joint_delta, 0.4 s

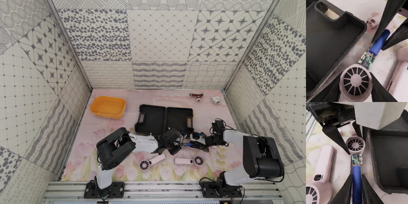R joints -3 88 36 -32 -50 -86, 232 -190 48, 10 76 -64, 99 -11 3, 19. L joints -60 110 59 0 -1 1, 238 -94 36, 32 -55 -77, -86 -51 0, 58. Camera -120 62 886, 64 -1 -77, -1 -100 1

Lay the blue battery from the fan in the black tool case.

R490442578334501483486 L499499500504500499520
